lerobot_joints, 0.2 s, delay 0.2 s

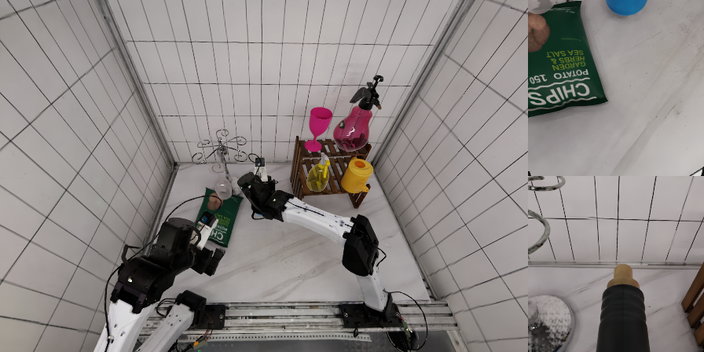R joints 54 122 109 -21 51 26, 428 79 256, 94 -2 -35, -1 -100 3, 29. L joints -21 38 64 -76 2 8, 147 239 269, 58 -27 -77, -49 -87 -6, 93. Camera -117 84 894, 65 -2 -76, -1 -100 2
{"right_j1.pos": 54.1, "right_j2.pos": 121.7, "right_j3.pos": 109.0, "right_j4.pos": -21.3, "right_j5.pos": 50.7, "right_j6.pos": 25.8, "right_grip.pos": 31, "left_j1.pos": -21.3, "left_j2.pos": 38.0, "left_j3.pos": 64.5, "left_j4.pos": -76.4, "left_j5.pos": 2.5, "left_j6.pos": 7.9, "left_grip.pos": 100}

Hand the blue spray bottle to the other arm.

{"right_j1.pos": 54.1, "right_j2.pos": 121.5, "right_j3.pos": 108.8, "right_j4.pos": -20.6, "right_j5.pos": 50.6, "right_j6.pos": 25.9, "right_grip.pos": 0, "left_j1.pos": -21.3, "left_j2.pos": 38.0, "left_j3.pos": 64.5, "left_j4.pos": -76.4, "left_j5.pos": 2.5, "left_j6.pos": 7.9, "left_grip.pos": 100}
